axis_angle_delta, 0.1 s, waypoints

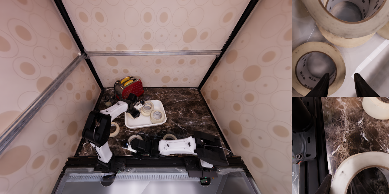R 80 157 59, 11 63 -77, 99 -17 0, 28. L 358 143 67, 21 -26 -94, -76 -65 1, 45. Camera -56 65 797, 64 -1 -77, -1 -100 0

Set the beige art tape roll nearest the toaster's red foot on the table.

right position: -0.4 -0.3 -2.6; rotation: -0.88 0.14 -0.45 1.3; gripper: 4.5
left position: 1.0 -1.0 -4.5; rotation: 0.82 -0.26 0.51 0.9; gripper: 4.5
